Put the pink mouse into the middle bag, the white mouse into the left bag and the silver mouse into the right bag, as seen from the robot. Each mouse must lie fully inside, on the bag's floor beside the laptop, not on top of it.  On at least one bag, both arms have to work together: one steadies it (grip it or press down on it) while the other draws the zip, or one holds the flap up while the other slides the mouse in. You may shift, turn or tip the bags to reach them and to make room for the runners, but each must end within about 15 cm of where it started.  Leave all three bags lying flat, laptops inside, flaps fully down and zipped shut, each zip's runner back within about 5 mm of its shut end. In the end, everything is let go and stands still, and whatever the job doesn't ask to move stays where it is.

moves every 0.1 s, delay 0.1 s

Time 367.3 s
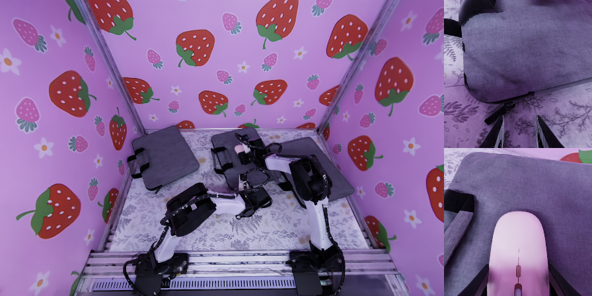C550 R524711417467567567590500544058 L519715360499570572600499503033

R502513498 L492525499498500504500
R503512497 L492523498498500504500
R503512496 L491521498498500504500
R504512496 L491521498498500504500
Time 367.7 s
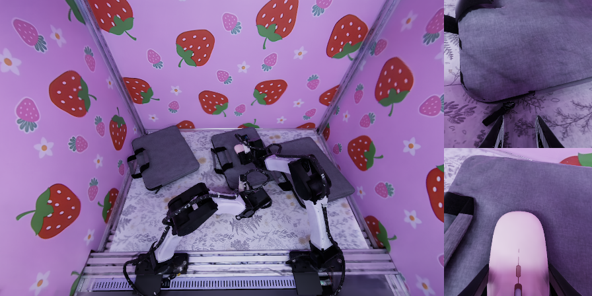C550 R524711418466566568590500544058 L519716360499570572600499503033

R504512496 L491521498498500504500
R504512495 L491521498498500504500
R504512495 L492520498498500504500
R504511495 L491519497497500504500
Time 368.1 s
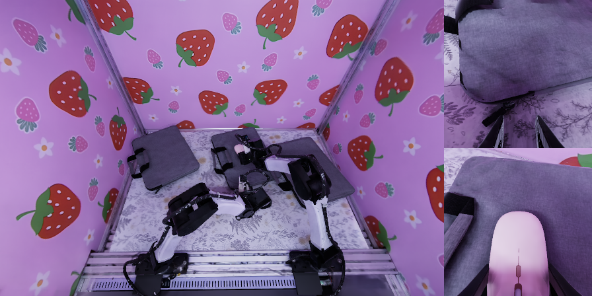C550 R524711418466564569590500544058 L519718360498569572600499503033

R504511495497500498500 L494512497497501503500
R505511495497500498500 L496508497497501502500
R505511495497500498500 L496508497497501502500
R504511495496500498500 L496508497497500501500
